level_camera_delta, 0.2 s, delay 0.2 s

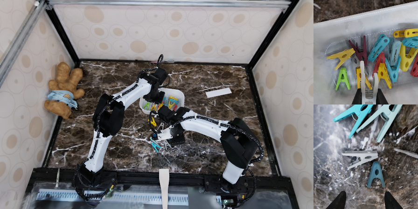R 95 904 326, 2 100 2, -16 -1 99, 57. L -1 890 536, 12 98 18, 94 -5 -34, 18. Camera 961, 0 87 50, 100 0 0

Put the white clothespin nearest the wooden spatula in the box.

R497501496498499501501 L500514500498501502482
